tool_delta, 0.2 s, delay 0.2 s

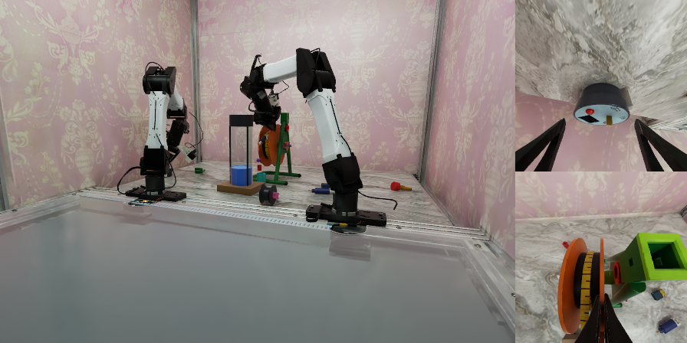R 62 55 1206, 35 70 63, 89 -4 -45, 5. L -404 213 1305, -36 93 0, 3 2 -100, 93. Camera 273, 0 19 98, 100 0 0

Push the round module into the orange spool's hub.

R500500500500500500495 L499500502500499501501
